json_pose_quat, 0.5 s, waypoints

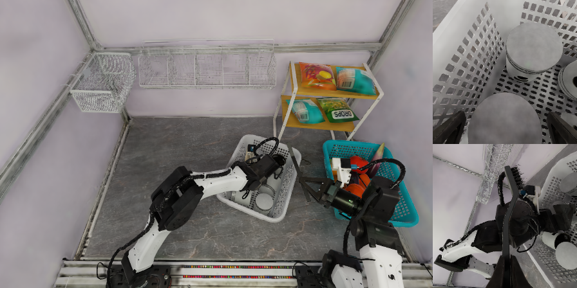R 213 -209 267, 61 78 -12, 23 -32 -92, 8. L 370 -75 71, 68 -4 -74, -8 -100 -2, 89. Camera -120 39 852, 63 2 -78, 1 -100 -2
{"right": {"position": [0.213, -0.209, 0.267], "rotation": [0.574, -0.740, 0.105, -0.334], "gripper": 0.008}, "left": {"position": [0.370, -0.075, 0.071], "rotation": [0.008, 0.931, -0.041, 0.363], "gripper": 0.089}}

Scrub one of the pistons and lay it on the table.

{"right": {"rotation": [0.575, -0.740, 0.105, -0.333], "gripper": 0.000}, "left": {"position": [0.368, -0.075, 0.066], "rotation": [0.011, 0.934, -0.046, 0.354], "gripper": 0.088}}
